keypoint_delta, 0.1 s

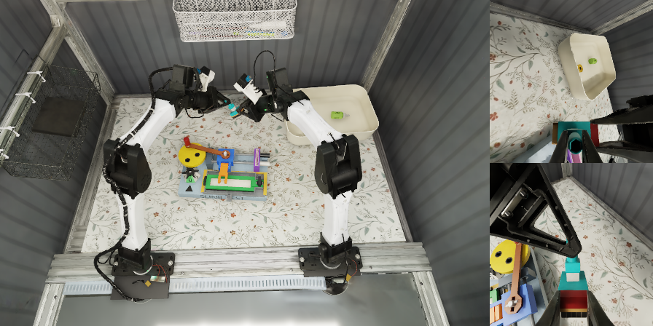R -31 746 656, -76 55 35, 46 8 88, 25. L -86 739 680, 77 52 37, 62 -74 -26, 11. Camera 959, -2 86 50, 100 3 0

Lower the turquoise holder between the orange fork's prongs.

R500502500488498476513502525 L500500499494509503508493498
